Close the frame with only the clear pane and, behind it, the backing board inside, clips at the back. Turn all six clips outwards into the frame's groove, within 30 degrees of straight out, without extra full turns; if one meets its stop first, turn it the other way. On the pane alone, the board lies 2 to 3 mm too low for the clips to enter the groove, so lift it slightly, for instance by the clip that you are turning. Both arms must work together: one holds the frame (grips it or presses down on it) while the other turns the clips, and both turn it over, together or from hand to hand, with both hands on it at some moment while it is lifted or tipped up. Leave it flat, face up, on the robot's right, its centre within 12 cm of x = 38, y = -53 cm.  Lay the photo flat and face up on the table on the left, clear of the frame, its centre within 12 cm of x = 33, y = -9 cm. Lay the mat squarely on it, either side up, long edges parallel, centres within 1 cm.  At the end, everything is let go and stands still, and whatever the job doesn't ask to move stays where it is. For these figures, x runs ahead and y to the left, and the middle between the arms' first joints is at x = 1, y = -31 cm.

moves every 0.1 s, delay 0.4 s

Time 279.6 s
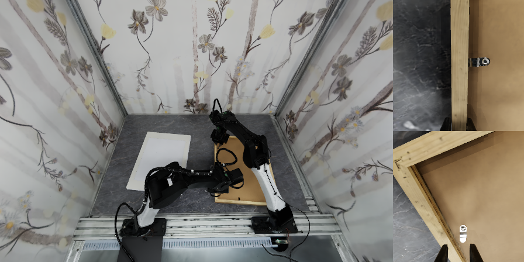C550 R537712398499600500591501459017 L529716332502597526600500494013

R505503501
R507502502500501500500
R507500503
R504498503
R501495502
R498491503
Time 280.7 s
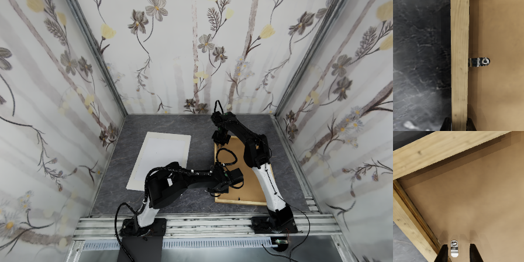C550 R540716399500600499591500458017 L529716332502597526600500494013

R498492502
R498492502
R498492502
R499492502
R499492502
R499493502
R499493501
R499494501
R500496500
hold
R501502499
R500503499
R500503499
R500503499
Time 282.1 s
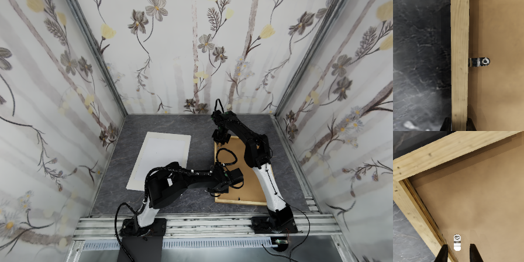C550 R540713399499600501591502458017 L529716332502597526600500494013

R501503499
R501503499
R501503499
R500503499
R500505499
R500506499
R501510499
R501513498
R501512499
R500509501
R499506502
R499509501
R500511500
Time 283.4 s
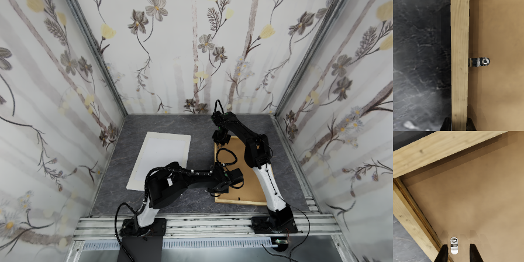C550 R540715398500600499591500458017 L529716332502597526600500494013

R500510499
R501510499
R500507500
R500505500
R500505500
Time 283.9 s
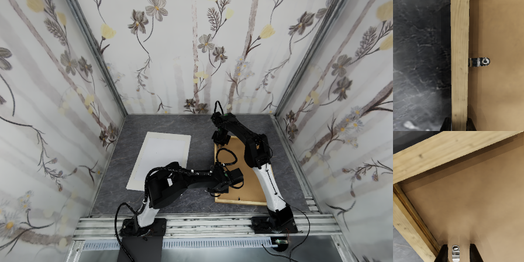C550 R540717399499600500591501458017 L529716332502597526600500494013

R500505500
R500505500
R500505500
R500505500
R500505500
R500505500
R500504500
R500504500
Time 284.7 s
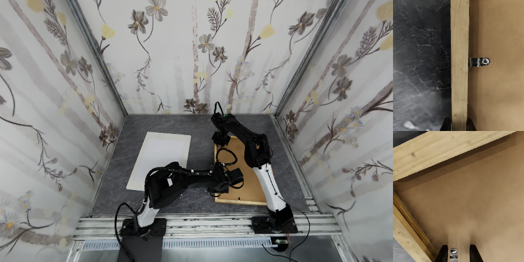C550 R540718399499600500591501458017 L529716332502597526600500494013

R500504500
R500504500
R498504501500501500484
R496503502500501500484
R498503501499501499494
R500503500498501498494
R501500500498501498494
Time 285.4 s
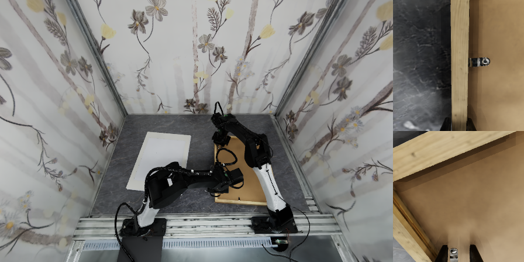C550 R540718399499600501591502458012 L529716332502597526600500494013

R501497499
R500497499499508499494
R500496500499515499494
R499496501499513499494
R499496501500509499494
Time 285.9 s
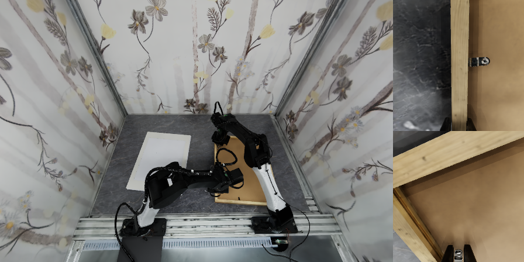C550 R539718399498600501591502458007 L529716332502597526600500494013

R499497501500505499494
R499496500500504499494
R500497500
R500497500
R499496501
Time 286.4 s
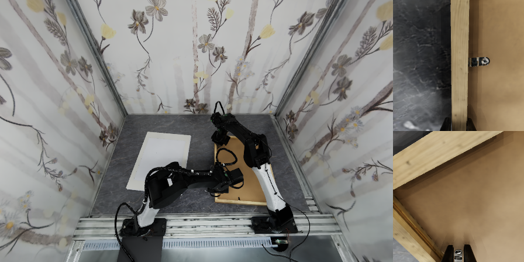C550 R539718399499600500586501449007 L529716332502597526600500494013

R499497501
R500497501
R501497501
R501497501
R501498501
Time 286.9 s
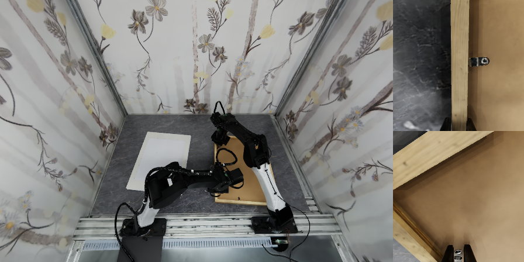C550 R539718399499600500585501447007 L529716332502597526600500494013

R501498501
R501498501
R501498501
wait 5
R501499501500506500494
R501499501500514500494
R501499501500517500494
R501500501500518500494
R501500500500517501494
R501499501501517501494
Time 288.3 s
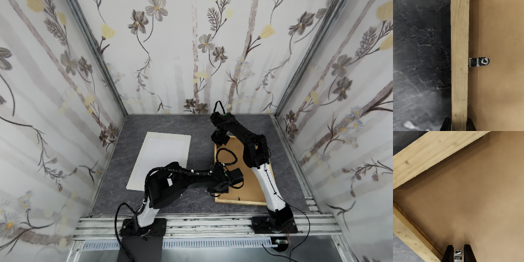C550 R539717399499600500583501445007 L529716332502597526600500494013

R501499500501517501494
R501499499500518501494
R501499499500520501494
R501499499500523502494
R501499498500536502494
